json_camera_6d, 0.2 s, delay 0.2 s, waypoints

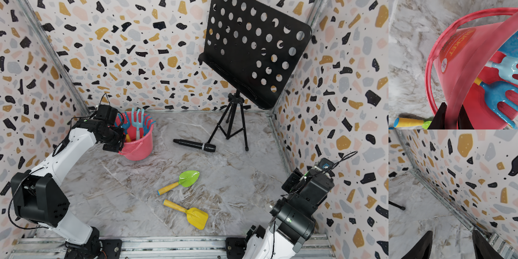R 364 163 628, 60 -18 78, 72 54 -44, 50. L -318 62 866, 6 28 96, 17 -95 26, 12. Camera 881, 1 -64 -76
{"right": {"position": [0.364, 0.163, 0.628], "rotation": [0.344, -0.824, -0.450, 0.722, 0.538, -0.435], "gripper": 0.050}, "left": {"position": [-0.318, 0.062, 0.866], "rotation": [-0.983, -0.149, 0.105, 0.172, -0.949, 0.263], "gripper": 0.012}}

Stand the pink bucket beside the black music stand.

{"right": {"position": [0.364, 0.163, 0.628], "rotation": [0.346, -0.825, -0.447, 0.718, 0.540, -0.439], "gripper": 0.050}, "left": {"position": [-0.276, 0.054, 0.808], "rotation": [-0.955, -0.237, 0.180, 0.269, -0.946, 0.180], "gripper": 0.000}}
